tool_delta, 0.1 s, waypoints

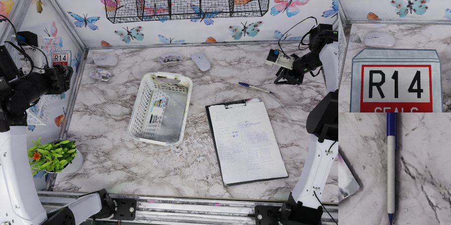R 342 757 473, -41 90 14, 41 4 91, 35. L -354 466 354, 3 60 80, 100 -1 -3, 57. Camera 854, -10 90 42, 99 11 0

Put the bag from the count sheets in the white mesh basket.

R520493476498504496501 L521441483493507505489
